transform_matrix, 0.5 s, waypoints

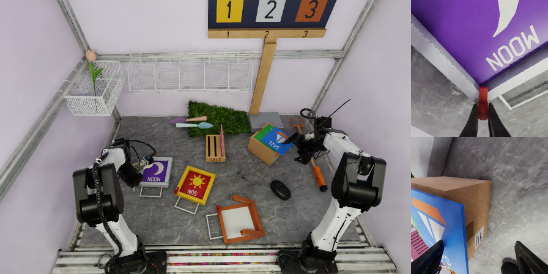R 437 -341 94, 40 34 -85, -62 -59 -52, 91. L 309 372 40, 4 -1 -100, -66 -75 -1, 12. Camera -117 64 877, 63 -1 -77, -1 -100 0
right matrix: 0.678 -0.618 0.398 0.437 -0.735 -0.586 0.342 -0.341 0.022 -0.524 -0.851 0.094; gripper: 0.091
left matrix: 0.746 -0.665 0.037 0.309 -0.665 -0.747 -0.014 0.372 0.037 -0.014 -0.999 0.040; gripper: 0.012

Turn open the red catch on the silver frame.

right matrix: 0.680 -0.638 0.361 0.431 -0.734 -0.589 0.339 -0.341 -0.003 -0.495 -0.869 0.108
left matrix: 0.166 -0.986 0.035 0.309 -0.986 -0.166 0.001 0.370 0.005 -0.034 -0.999 0.040; gripper: 0.000
